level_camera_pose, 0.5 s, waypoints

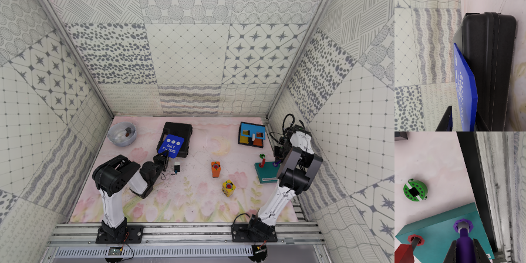R 460 811 445, 0 100 0, 96 0 -29, 20. L -171 804 489, 32 15 93, -6 99 -14, 22. Camera 878, 0 78 63, 100 -1 0
R615703361500600500596500471020 L457701372532515593494599486022

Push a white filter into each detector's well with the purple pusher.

R614689361500600500595500469006 L457700372532515593494599486005
